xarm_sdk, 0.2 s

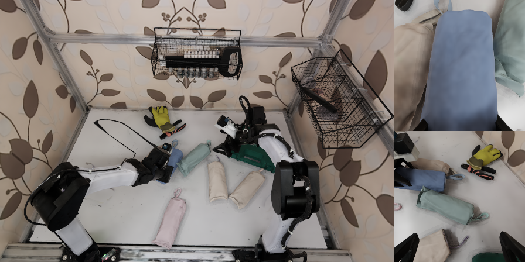R 411 -156 163, 30 74 -60, 93 -37 1, 97. L 332 75 48, 54 -18 -83, -35 -94 -3, 51. Camera -142 -67 885, 64 1 -77, 2 -100 0
right.set_servo_cartesian([410.9, -155.6, 162.7, 178.9, -53.5, 69.1])
right.set_gripper_position(850)
left.set_servo_cartesian([332.0, 74.8, 48.0, -178.2, -34.3, -21.3])
left.set_gripper_position(443)

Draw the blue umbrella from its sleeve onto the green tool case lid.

right.set_servo_cartesian([400.4, -135.1, 162.2, 181.3, -54.4, 72.6])
left.set_servo_cartesian([341.5, 73.1, 102.2, -179.5, -37.0, -28.2])
left.set_gripper_position(384)
